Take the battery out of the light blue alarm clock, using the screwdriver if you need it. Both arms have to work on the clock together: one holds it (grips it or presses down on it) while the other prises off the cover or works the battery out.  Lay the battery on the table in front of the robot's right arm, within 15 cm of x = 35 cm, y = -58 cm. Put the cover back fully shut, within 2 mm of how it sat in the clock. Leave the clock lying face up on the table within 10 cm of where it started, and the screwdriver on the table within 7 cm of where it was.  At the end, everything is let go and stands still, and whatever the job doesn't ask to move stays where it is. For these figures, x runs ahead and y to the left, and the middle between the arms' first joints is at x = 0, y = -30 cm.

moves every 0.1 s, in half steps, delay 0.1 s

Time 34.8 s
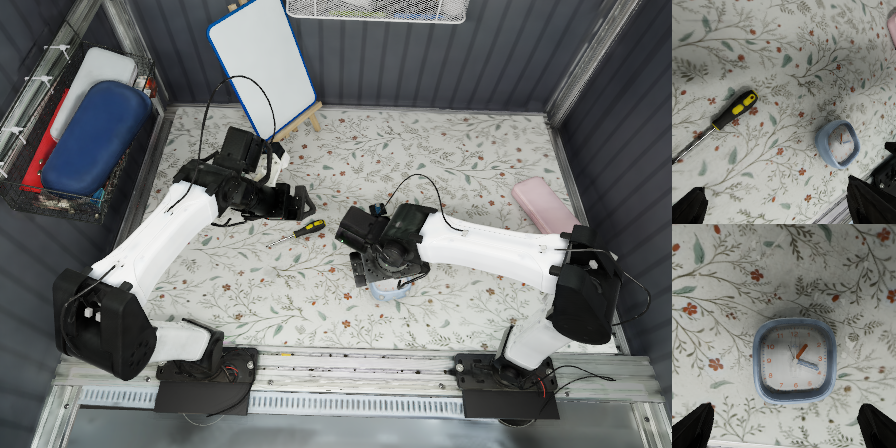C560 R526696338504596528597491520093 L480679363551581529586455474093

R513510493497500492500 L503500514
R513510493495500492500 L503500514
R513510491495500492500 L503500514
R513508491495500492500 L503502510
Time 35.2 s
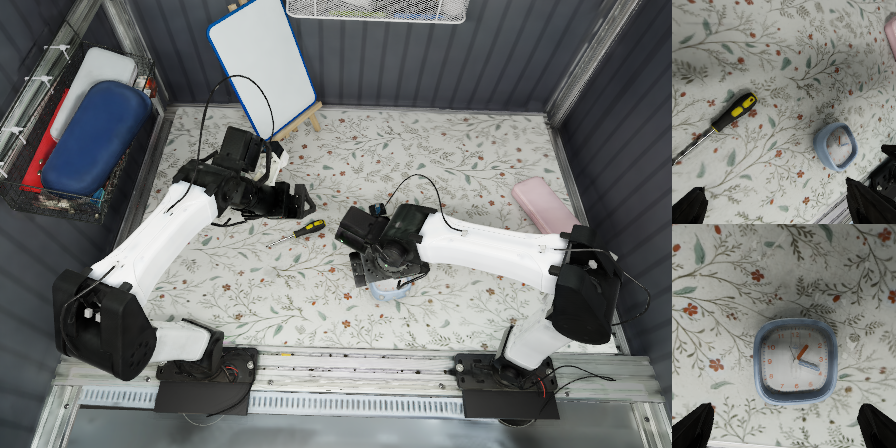C560 R525696338504596528597491520093 L480679364552580530585454475093

R513506493497500492500 L503504508
R509504493 L500504504
R508502495
R504500498
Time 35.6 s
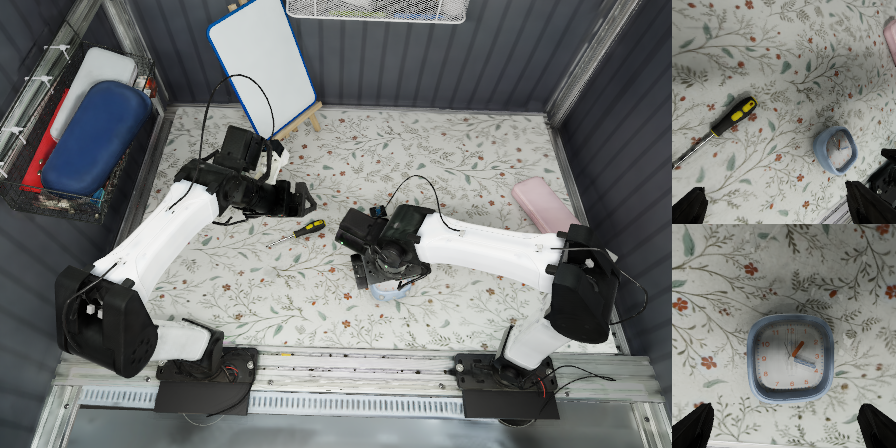C560 R527697337506596526597488520093 L480679365552580531585454475093

hold
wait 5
R501518514
R502536524502500502500
R503550534
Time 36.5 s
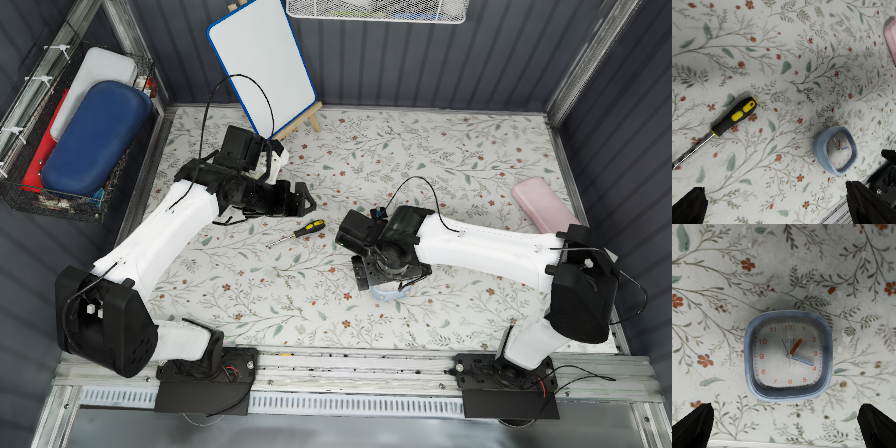C560 R527699337507596526597487520093 L480679365552580531585454475093

R499550536
R493536537505498508500
R490530527505496508500
R492526521505496508500
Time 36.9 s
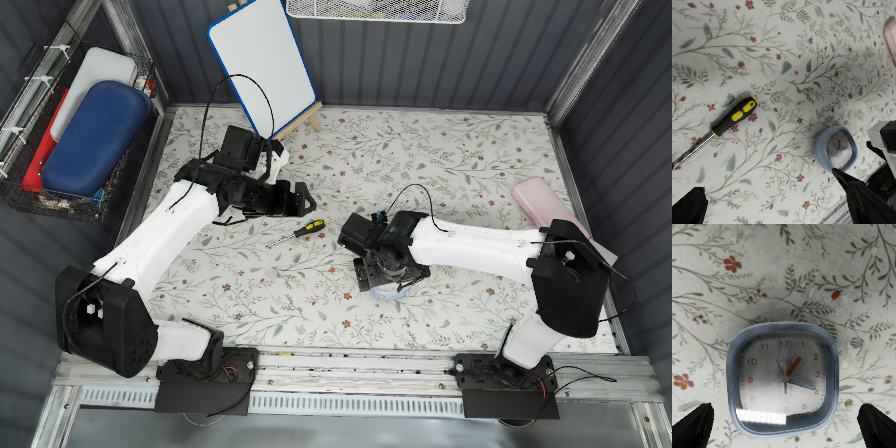C560 R529706339508596525597486520093 L480679365552580531585454475093

R493524515503496506500
R497518514
R501510514
R505506514501500506500
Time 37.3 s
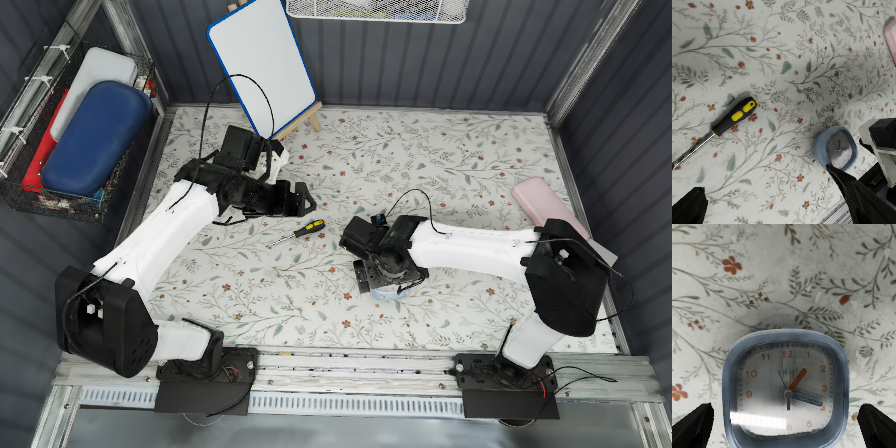C560 R529710340507596526597487521093 L480679365552580531585454475093

R507504513501500508500
R505502512499500514500
R501500508500500520500
R495496506498500526500
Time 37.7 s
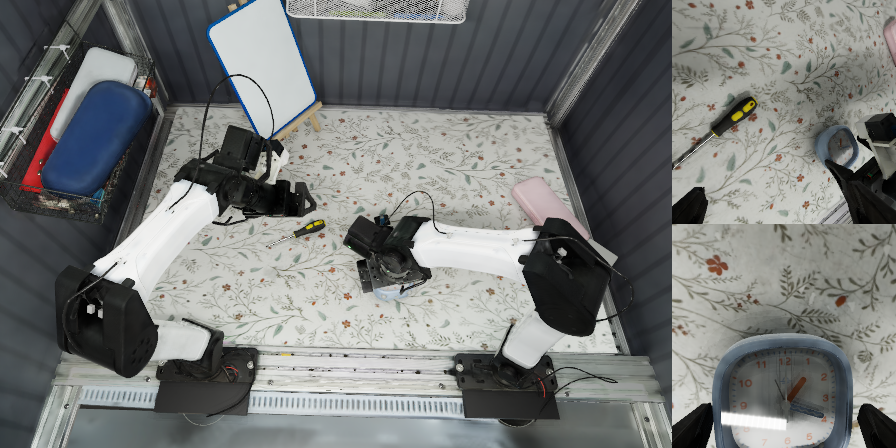C560 R531712341507597525597488520093 L480679365552580531585454475093

R489494507498500528500
R485492507500498524500
R483490508502496518500
R483486508501496514500
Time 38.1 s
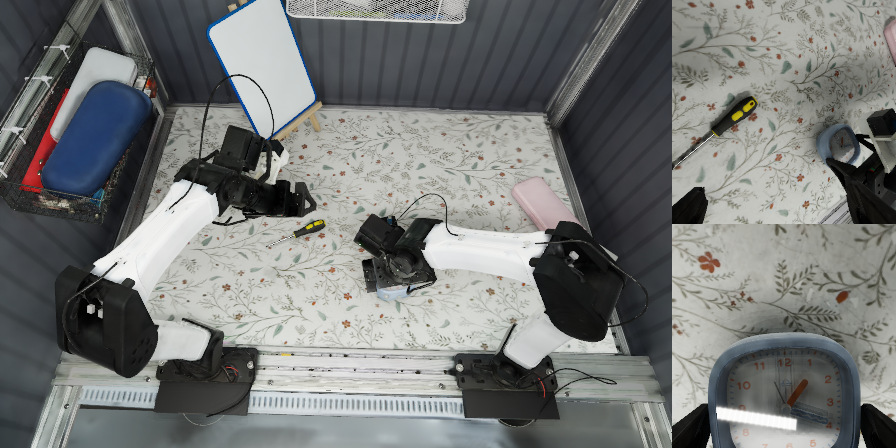C560 R532713340501597524598495518093 L480679365552580531585454475093

R485486507501496514500
R485486507501498512494
R485486507501498512494
R489486507503498510494
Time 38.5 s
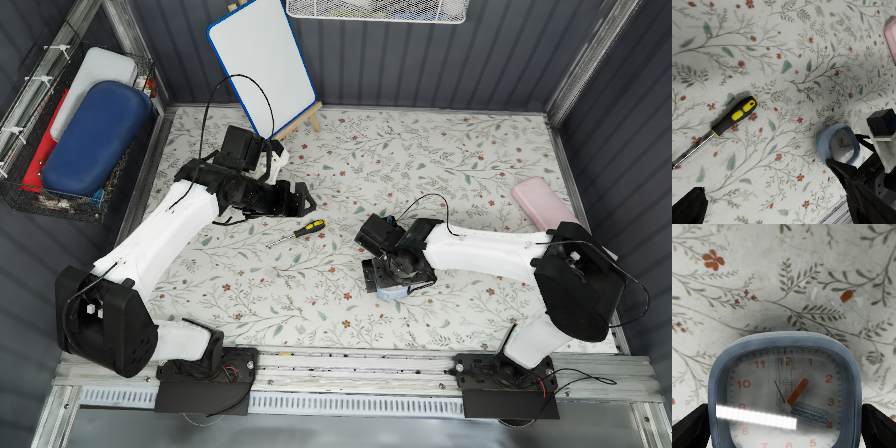C560 R531713340499597523598497519092 L480679365552580530585454475093

R491488507503498508504
R495492506
R498498504
hold
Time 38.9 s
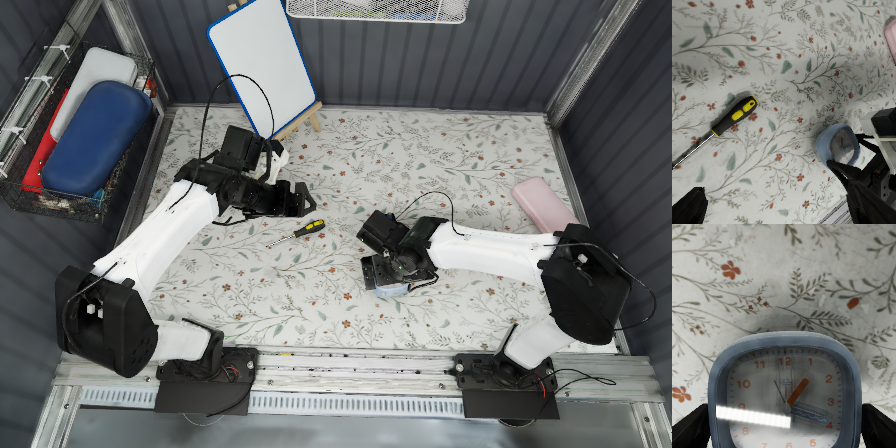C560 R530711341494597524598501520092 L480679365552580530585454475093

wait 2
R502482498 L502498498497496494500
R502462496 L504496498495492488500
R501438494 L506496496492490483500
R500418496 L505496494492488479500
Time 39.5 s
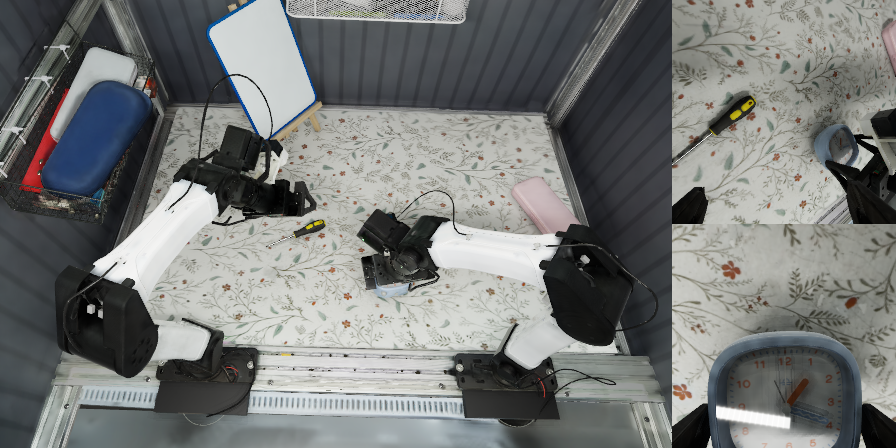C560 R530710341494597524598501520092 L480679365553579530584451478093

R499406494 L507496491494488476500
R505404492 L507490491494488476500
R509424487 L510488495498492480500
R511434489501498494500 L510488497498490480500
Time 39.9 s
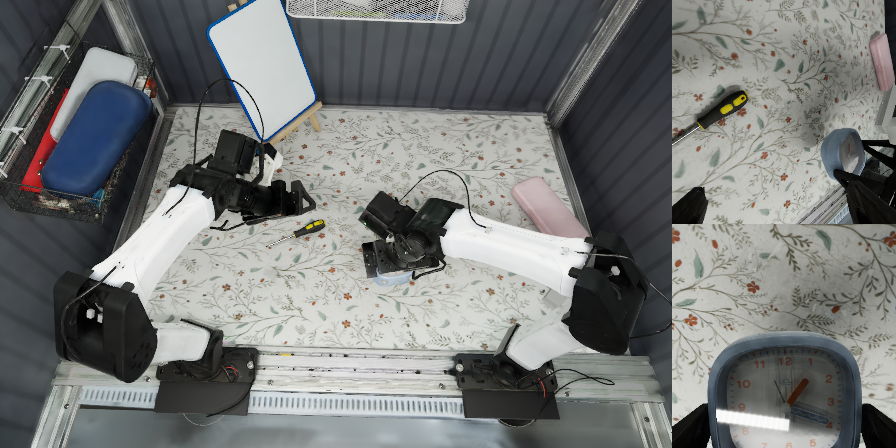C560 R529696342492596526598503520092 L480679364559575529581443486093

R511438489507492493500 L510492495496490478500
R506450499517482492500 L507490493494488476500
R501458512530474493500 L508488495494488474500
R496474522538468493500 L510488495496488474500
